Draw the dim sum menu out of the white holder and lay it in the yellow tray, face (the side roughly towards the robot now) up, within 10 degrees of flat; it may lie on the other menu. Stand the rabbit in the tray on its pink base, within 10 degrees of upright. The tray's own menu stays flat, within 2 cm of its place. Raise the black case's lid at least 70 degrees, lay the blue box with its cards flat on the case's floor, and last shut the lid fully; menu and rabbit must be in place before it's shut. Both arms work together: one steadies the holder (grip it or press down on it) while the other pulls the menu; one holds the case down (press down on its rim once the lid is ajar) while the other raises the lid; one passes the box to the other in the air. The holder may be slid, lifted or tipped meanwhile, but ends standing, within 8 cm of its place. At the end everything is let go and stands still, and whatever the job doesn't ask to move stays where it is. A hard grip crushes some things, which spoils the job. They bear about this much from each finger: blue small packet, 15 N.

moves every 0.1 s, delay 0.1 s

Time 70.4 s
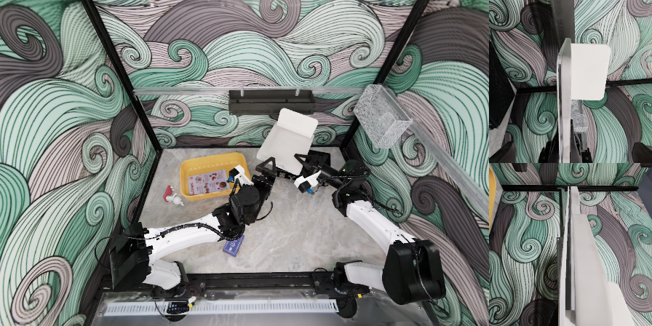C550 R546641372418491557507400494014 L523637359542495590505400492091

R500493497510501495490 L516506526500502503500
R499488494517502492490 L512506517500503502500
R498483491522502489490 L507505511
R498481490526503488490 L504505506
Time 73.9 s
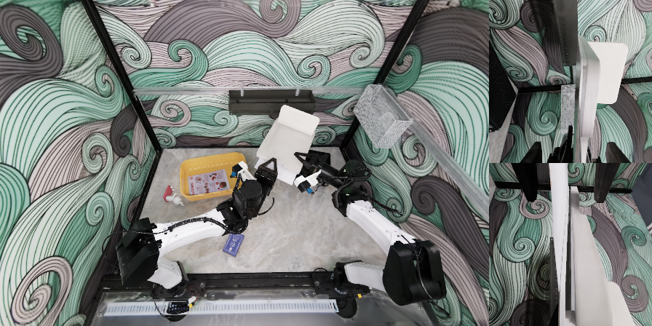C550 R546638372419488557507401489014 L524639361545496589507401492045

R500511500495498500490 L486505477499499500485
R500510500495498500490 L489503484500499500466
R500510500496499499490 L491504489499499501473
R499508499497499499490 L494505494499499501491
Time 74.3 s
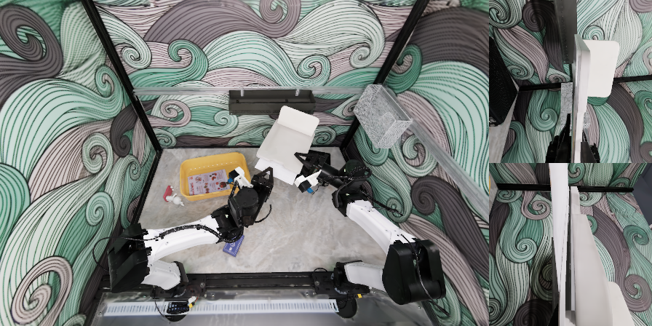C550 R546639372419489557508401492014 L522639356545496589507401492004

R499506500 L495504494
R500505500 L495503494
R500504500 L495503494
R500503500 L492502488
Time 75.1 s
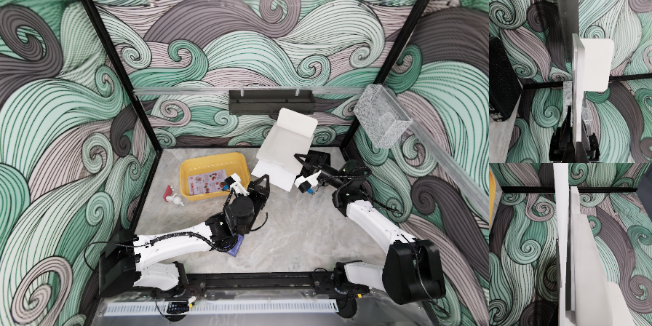C550 R546640372418491556507400494014 L518640348545496589508401492000

L472502453
L472502453
L472502453499498500500
L471501453
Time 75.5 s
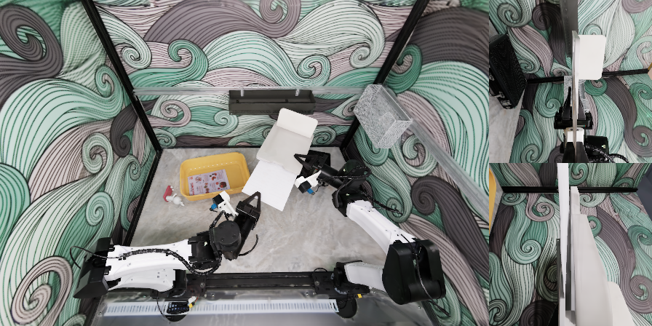C550 R546640372418491556507400494014 L510641331545496589507401492000

L471502454499497501500
L475501462499497501500
L479501471500497501500
L487507486500496504500
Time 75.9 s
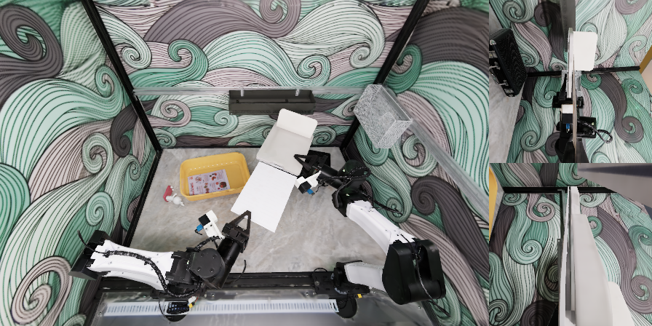C550 R546641372418491556507400495014 L502639315547496588503400494000

R500497500 L493510497501495506500
R500497500 L497508502501496506500
R500497500 L500508502502498506500
R500497500 L502507501502499505500
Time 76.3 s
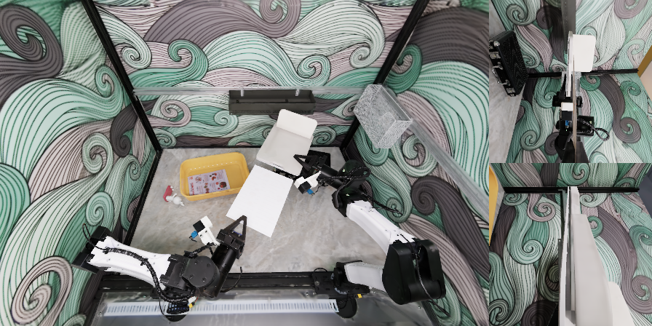C550 R546641372418491556507400495014 L500639312545496589503400494000

R500497500 L502507500502499505500
R500497500 L502505500501499504500
R500497500 L502503500
R500497500 L501502500
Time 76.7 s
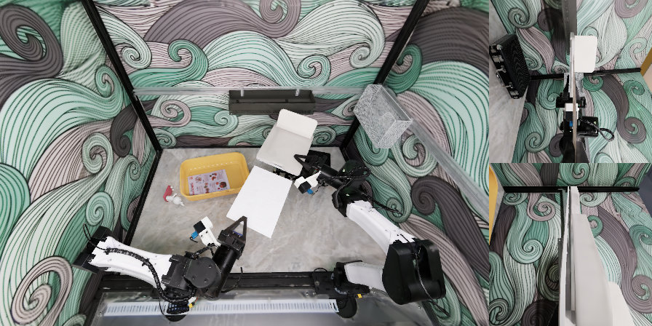C550 R546641372418491557507400495014 L500641312544497590507400493000

R500497500
R500497500
R500498500
R500498500
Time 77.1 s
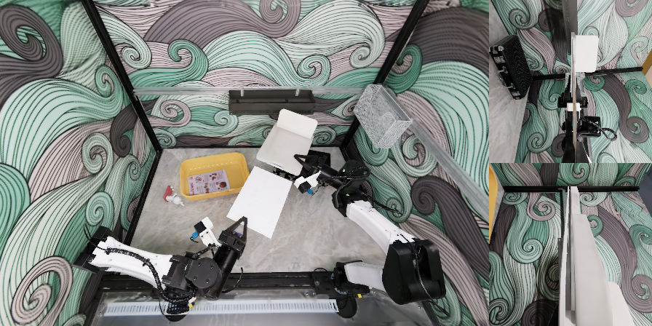C550 R546641372418491557507400495014 L500641312544497590508401493000

R500498500
R500498500
R500498500
R500498500
R498497503495497502490 L500505504502498506500
R496496506488494503490 L500511507504496513500
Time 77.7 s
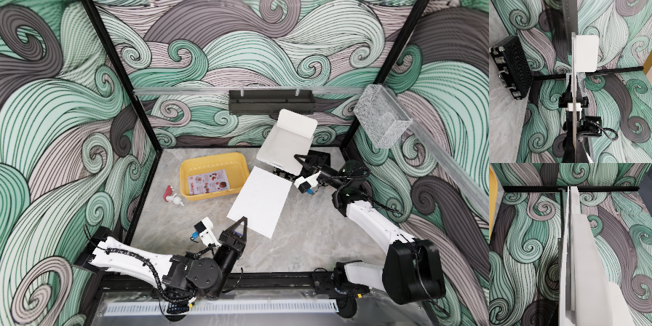C550 R546641372418491557507400495014 L500642312544497590509401493000

R492496508479490506490 L499520512508492525500
R490498508472487507490 L496527517511489533500
R488505505466486508490 L493530520512488539500
R487510503462485509490 L490532522511488542500
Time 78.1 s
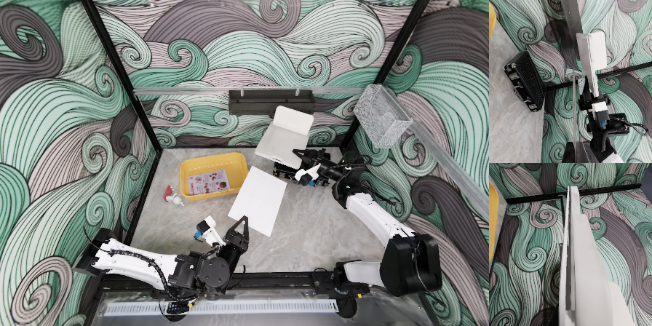C550 R544637376414496551512402512014 L500648316536501593535407487000

R486513499460486509490 L488531523510488544500
R484513496459486509490 L486531524509487545500
R483512493458486509490 L484530525508488546500
R481511490459486509490 L481528527507488547500
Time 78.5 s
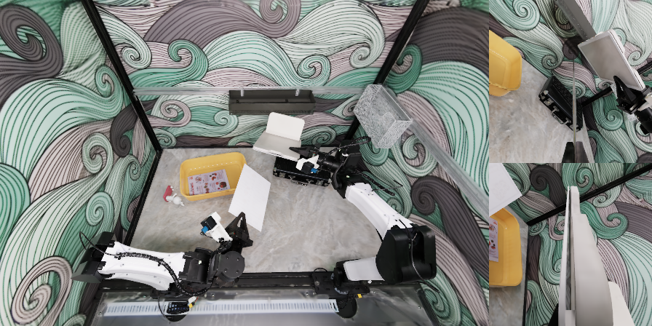C550 R541638378410503544517411541014 L498654323524505597566426487000

R479512487458485509490 L479526528505488547500
R477513484458485508490 L479524529503488547500
R480512484462486507490 L478523530500489547500
R482511484466488506490 L476522531498489547500
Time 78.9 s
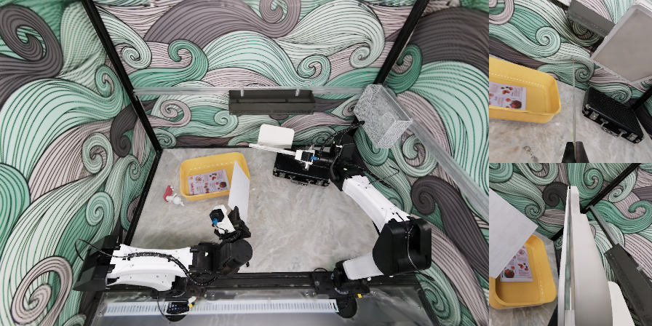C550 R536639378406510534518431570014 L492661332507508599592461497000

R488509486475490504490 L475520532494490547500
R492507488483492503490 L475518533492491547500
R494504489489493502490 L473515536488493546500
R495503490492494502490 L473510538487494543500
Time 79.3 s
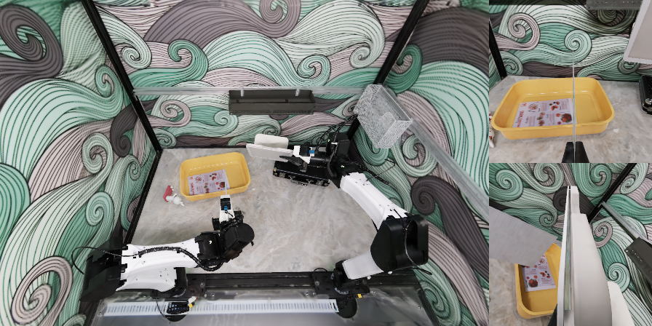C550 R534641377405513528517446582014 L482669345484514598598512514000

R495503490493494502490 L472506542484496542500
R495503490493494501490 L473506544482497541500
R495503491494494501490 L472502548480501540500
R497502493496496501490 L473500551479504539500
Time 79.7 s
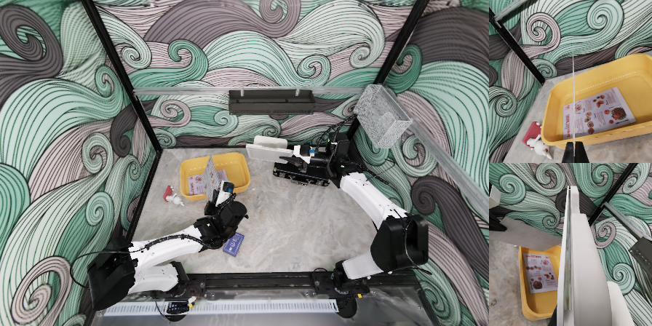C550 R533641375404513525516449585014 L471672357469521593585549518000

R498502496497497501490 L475499553479510538500
L481498555480515537500
L492502553481521536500
L501504551482525535500
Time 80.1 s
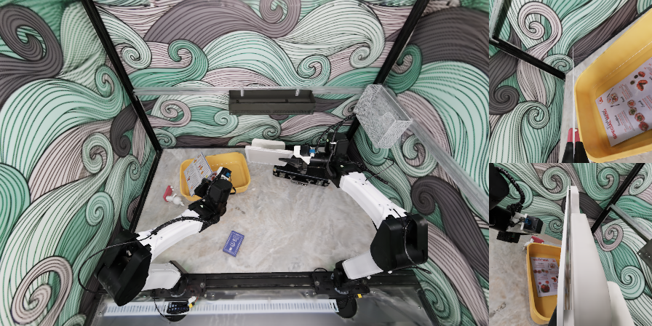C550 R533641374403512521513452587014 L457675375460532586556582496000

L514510544484529533500
L520515538485530531500
L525515529488528525500
L525513522491524520500
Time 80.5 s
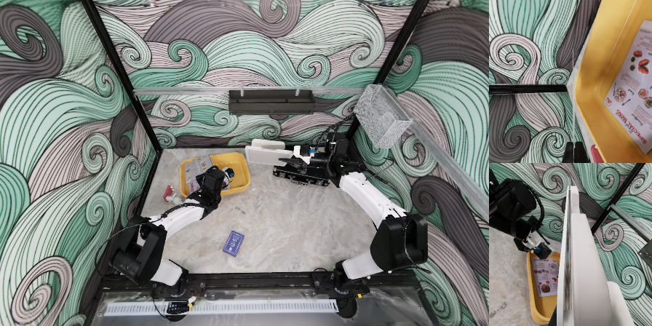C550 R533641374403512521513452587014 L458683384469540586527591468000

L519502516497517511500
L513493512502510505500
L508488510504506500500
L506487509505503498500
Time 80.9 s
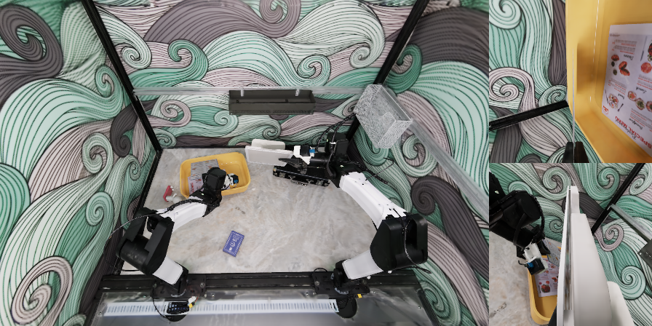C550 R533642374403512521513452587014 L462688386476545586508589456000

L505488509505502497500
L504488508505501497500
L503490507505501497500
L502494505503501498500
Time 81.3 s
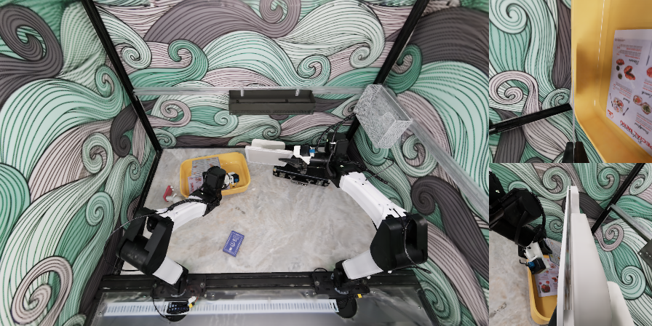C550 R533642374403512521513452587014 L463686388479542588508591459000

L501498502
hold
hold
hold
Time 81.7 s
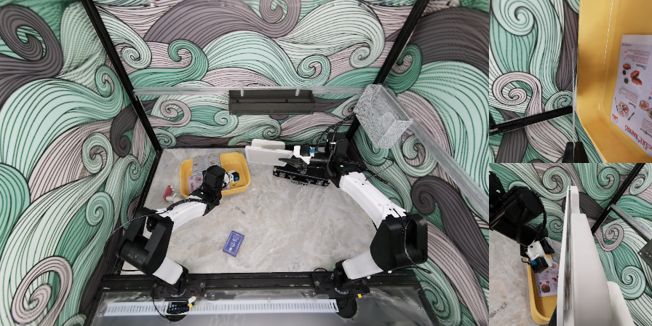C550 R533642374403512521513452587014 L463685389480541589509591460000

hold
L499513499
L499525500
L499540499
L498550497
L498545497
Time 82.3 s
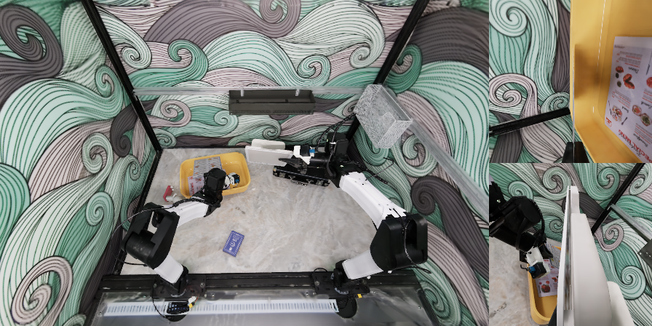C550 R533642374403512521513452587014 L464693389480542589508591459000

L499535498
L500521500504500499500
L499515500504499499500
L499508499503499499500
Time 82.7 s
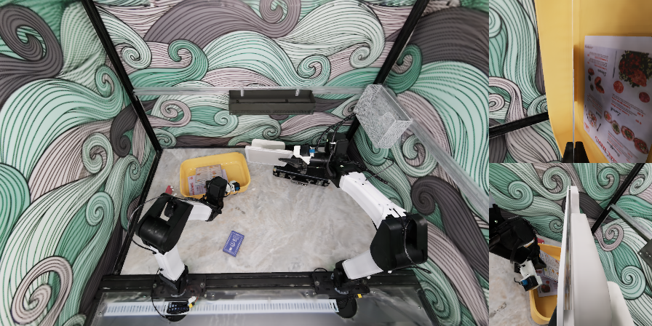C550 R533642374403513521513452587014 L464705389480543588508590458000

L498506497
L497505495495499499514
L497506495489500499509
L496506495482500498515
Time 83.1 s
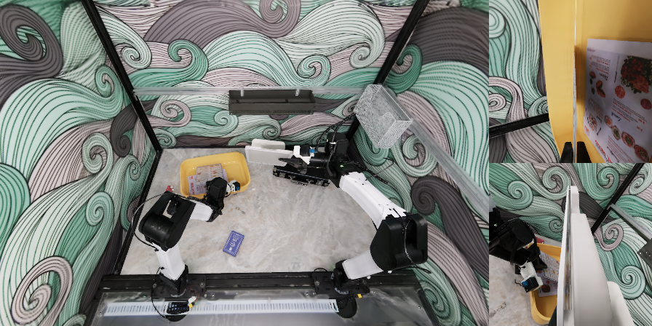C550 R533642374403513521513452587014 L464707390480544588508590457011

L497501497478500496507
L498500496476499494516
L497505492473500494511
L496513487470500495517
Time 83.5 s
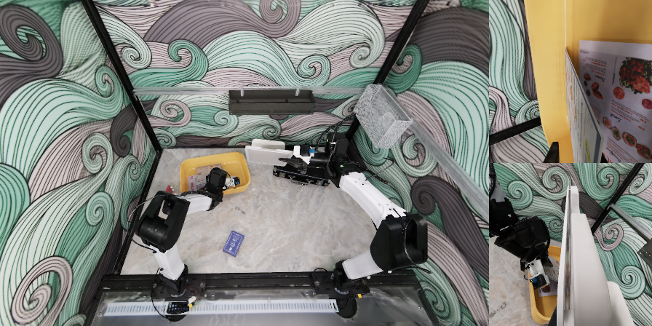C550 R533642374403513521513452587014 L464703394483558580513581443028

L495517485468500496511
L497521483467500496509
L497527480466500496500
L497532474465500497500
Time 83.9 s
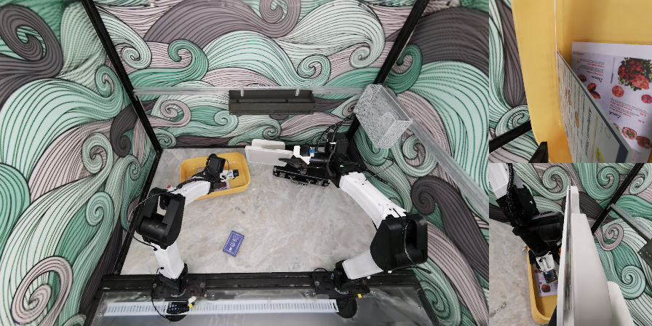C550 R533642374403513521513452587014 L464702397486575565517566427041

L496531472465500497500
L497527472465500496500
L498524472466500496500
L498520472473500497500
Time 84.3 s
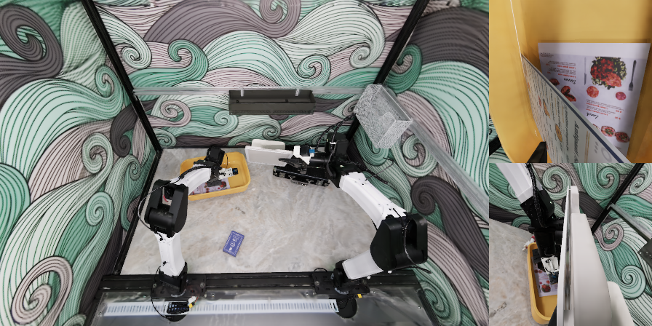C550 R533642374403513521513452587014 L463707396491590543519544412041

L498516471480500499500
L498504471486500500500
L499492476490499500500
L500479479492499500500
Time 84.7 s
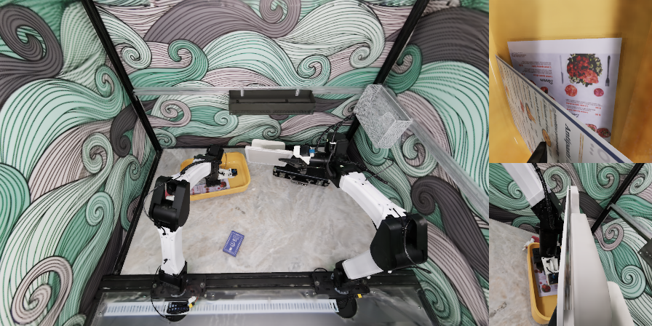C550 R533642374403513521513452587014 L463709393492594533518534408041

L501469479494499500500
L490461475496503502500
L478455470497508504500
R492506495495497499490 L455460466500515507500
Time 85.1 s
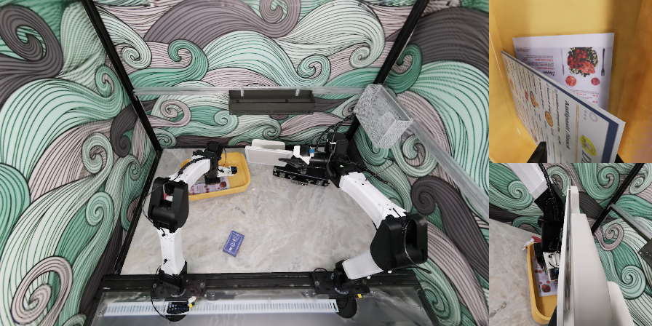C550 R533642374403513521513452587014 L462700390492595532517533407041

R484512489490493499490 L435471465501520509500
R473521481481488499490 L424489458501520510500
R466527474475484498490 L428498459502521509500
R463528469470482497490 L438509459506520507505
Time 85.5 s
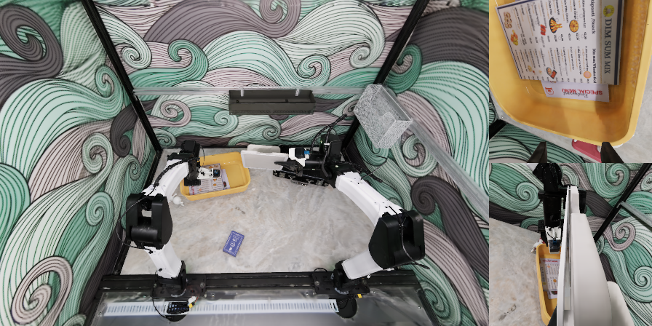C550 R527647372402516515507459591014 L441693382488593536505537407041

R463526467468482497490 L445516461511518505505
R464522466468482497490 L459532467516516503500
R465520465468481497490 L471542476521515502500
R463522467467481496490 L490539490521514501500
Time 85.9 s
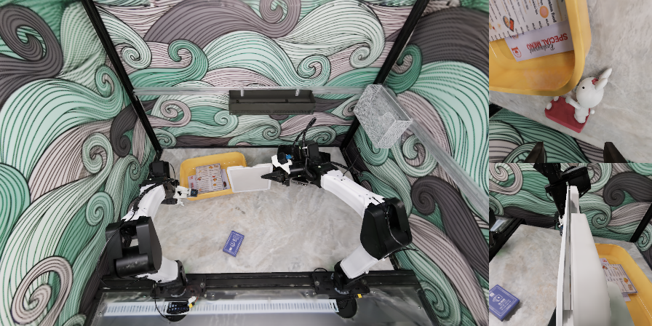C550 R513660363403523491489490599014 L419705364488588546493545411046

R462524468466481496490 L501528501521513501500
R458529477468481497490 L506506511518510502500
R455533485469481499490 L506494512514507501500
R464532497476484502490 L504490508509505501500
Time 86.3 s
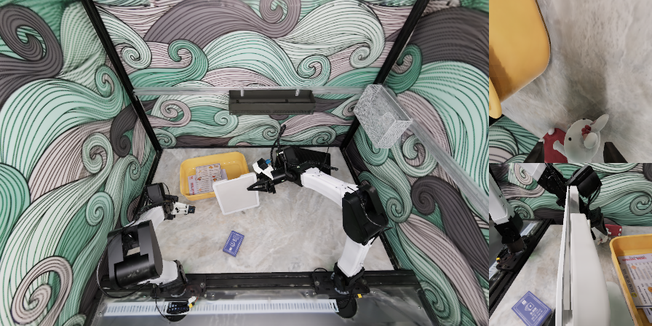C550 R498674358408525470473516595014 L418713364491581559485557419046

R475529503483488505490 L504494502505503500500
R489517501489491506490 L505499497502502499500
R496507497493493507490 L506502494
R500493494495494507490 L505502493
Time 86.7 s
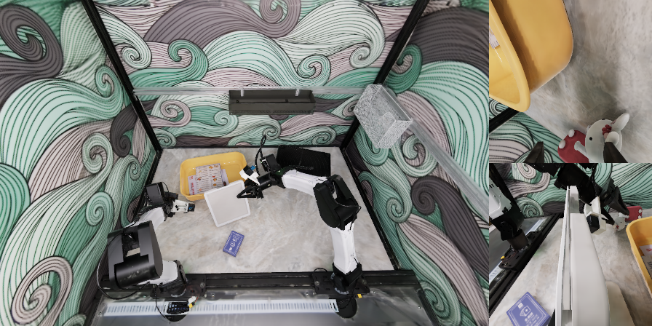C550 R492688360410523462469526591014 L418711366492577563483561423046

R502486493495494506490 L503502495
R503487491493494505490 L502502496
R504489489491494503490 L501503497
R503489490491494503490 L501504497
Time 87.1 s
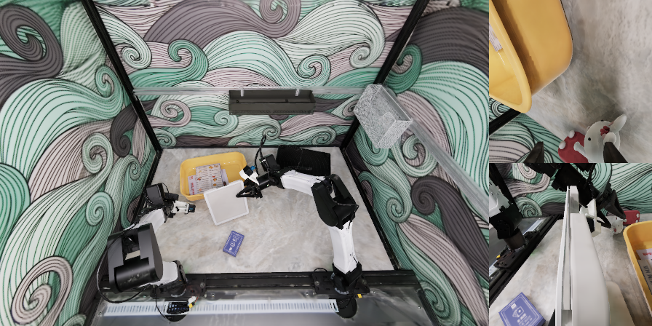C550 R491688361410521463467522592014 L419711365493577563483562423046

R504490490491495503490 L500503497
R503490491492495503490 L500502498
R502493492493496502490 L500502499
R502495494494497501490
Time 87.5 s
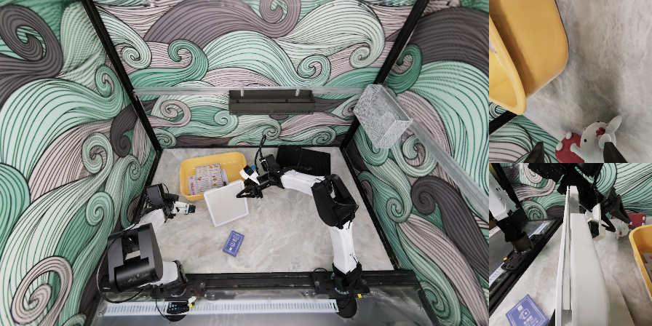C550 R491686359410518459464525590014 L419712364493578563483561423046

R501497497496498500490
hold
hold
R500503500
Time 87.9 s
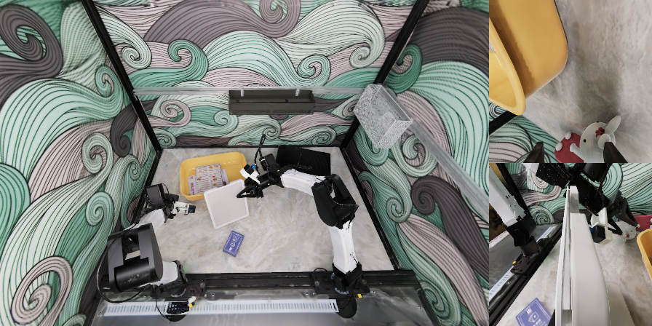C550 R492684358411515456462529588014 L419712364493578563483561423046

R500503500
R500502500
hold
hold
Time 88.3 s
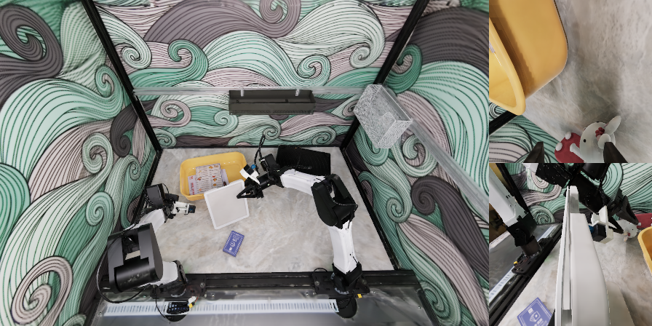C550 R492685358411515456462530588014 L419712364493578563483561423046

hold
R500507501 L498497499495499503500
R500514501 L496493499490497506500
R500519501 L491491499483494511506
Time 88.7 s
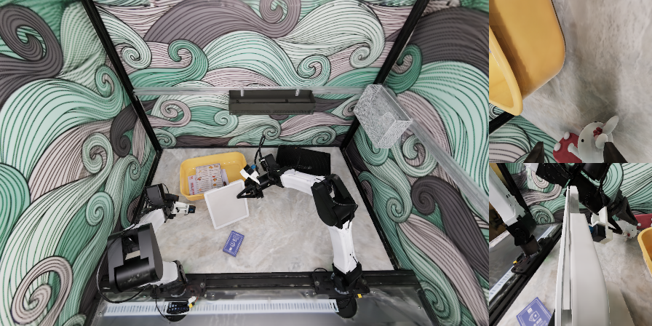C550 R492686358412515456462529588014 L418712364492580560483558420046

R500522500 L489492499477492516506
R501521499 L487503493472490518510
R501519499 L485512486469488519507
R501514499 L484514482472488517507
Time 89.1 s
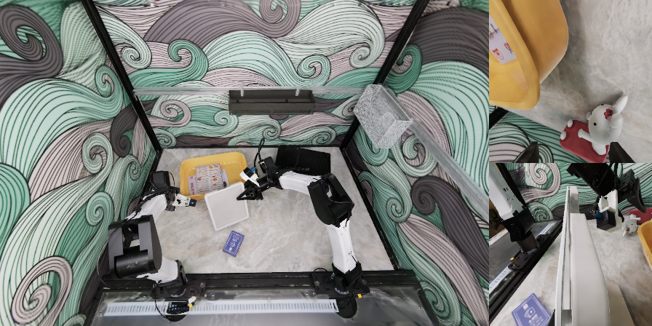C550 R492691358412515456462530587014 L417710367477588541481537409058

R501509499 L486510482477490515500
R501508499501501500540 L489503486485493511500
R501508498500501500540 L493499490492495507500
R501509498500501499531 L495498494496497505500
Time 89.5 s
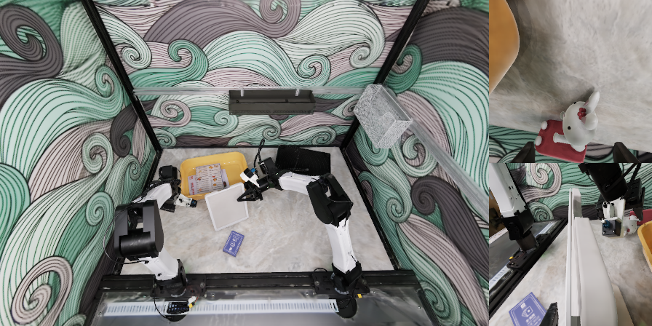C550 R491690358412514455460527588037 L414713364467591524484519403061

R502513499498503496500 L498498497498498503500
R513510506498503495500 L499497499498499503500
R524505512498503495500 L499497499
R540500521499504495500 L500498500
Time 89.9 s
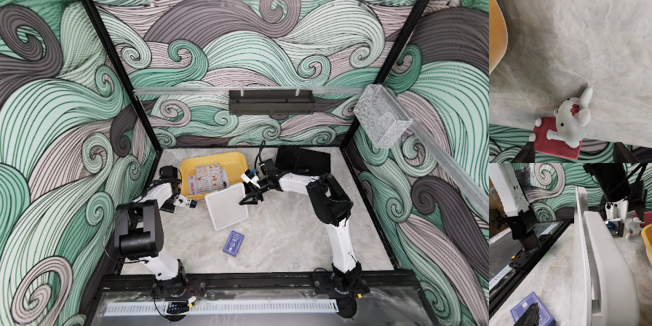C550 R493691358412513455459527587054 L413713363465591521485517403061

R551499525499503495500 L499499500
R561511521500509487500
R566522516500515478500
R567525513502522472494
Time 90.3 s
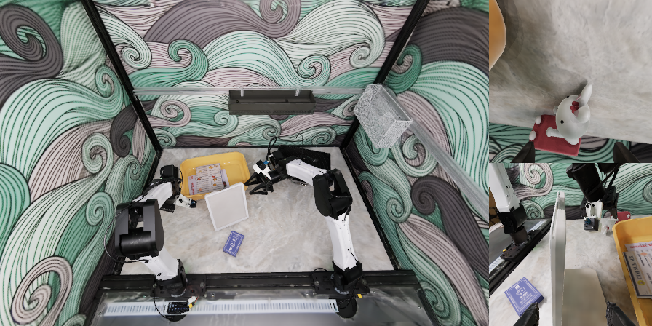C550 R509691371408519465470525592054 L413712363463591521485516402061

R561518513506526469494
R552510516510530470493
R546509521511533472500
R546514524509538475500
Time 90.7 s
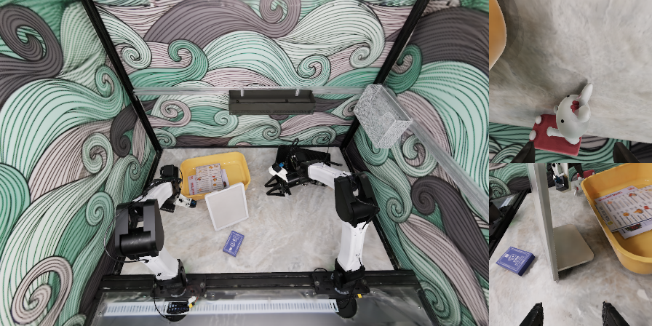C550 R526695371410542487498525597047 L413712363463591521485516402061

R547518527508542477500
R548517529508545481495
R548513531510546484495
R549509533511548488495
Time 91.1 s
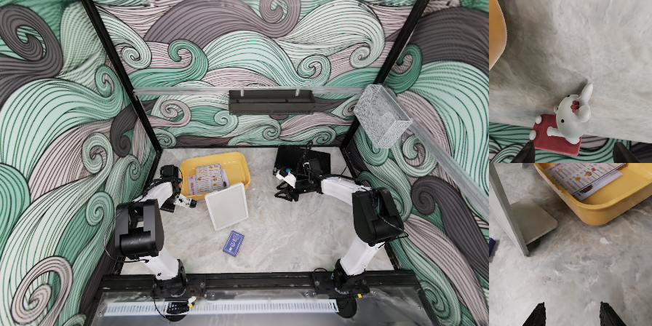C550 R538701373422560519536517592043 L413712363463591521485516402061

R551507535513549491500
R552504536514550494500
R554501537515550496500
R555498538517551498494
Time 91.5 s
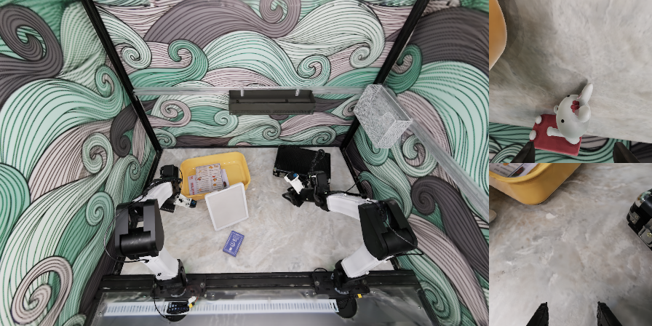C550 R551709377443565551571507570039 L413712363463591521485516402061

R555495538518550499494
R556496537519550501494
R556500534519550502500
R557507529519550502500
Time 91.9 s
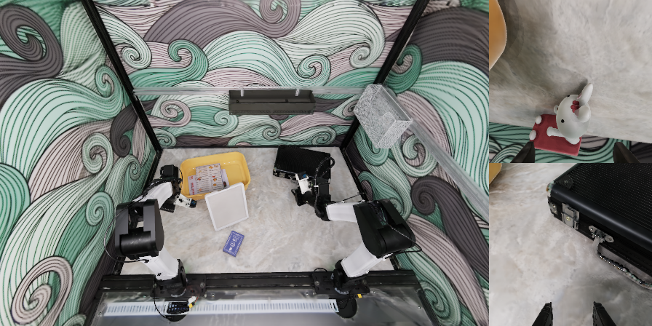C550 R566714385477558578596500529031 L413712363463591521485516402061

R557507526520550502500
R551503522520544502495
R545498517520538501495
R532488513517527501500
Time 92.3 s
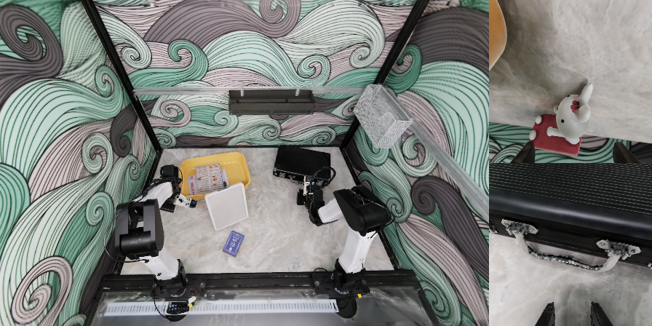C550 R579723390508551586600498491027 L413712363463591521485516402061

R522482510514519500500
R514479509512513500500
R510483507509509499500
R507487506507507499500
